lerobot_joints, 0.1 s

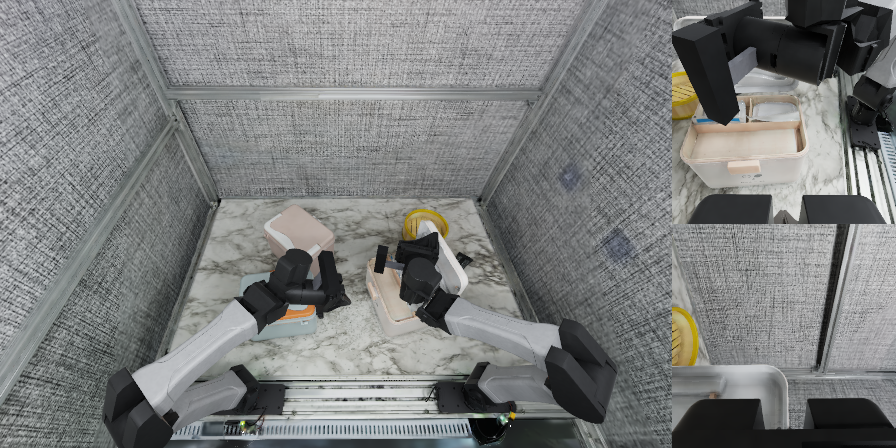R joints 46 75 40 36 61 -91, 334 -204 288, 96 -27 0, 1 2 100, 4. L joints -41 62 51 -21 35 19, 180 37 219, 15 -89 -43, -98 -17 2, 0. Camera -121 66 900, 63 -1 -77, -1 -100 0
{"right_j1.pos": 46.0, "right_j2.pos": 75.4, "right_j3.pos": 39.8, "right_j4.pos": 35.7, "right_j5.pos": 61.3, "right_j6.pos": -91.2, "right_grip.pos": 6, "left_j1.pos": -40.7, "left_j2.pos": 61.6, "left_j3.pos": 50.7, "left_j4.pos": -21.2, "left_j5.pos": 35.1, "left_j6.pos": 18.8, "left_grip.pos": 0}

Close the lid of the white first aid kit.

{"right_j1.pos": 46.2, "right_j2.pos": 75.9, "right_j3.pos": 40.2, "right_j4.pos": 35.4, "right_j5.pos": 63.1, "right_j6.pos": -92.5, "right_grip.pos": 0, "left_j1.pos": -40.7, "left_j2.pos": 61.6, "left_j3.pos": 50.7, "left_j4.pos": -21.2, "left_j5.pos": 35.1, "left_j6.pos": 18.8, "left_grip.pos": 0}
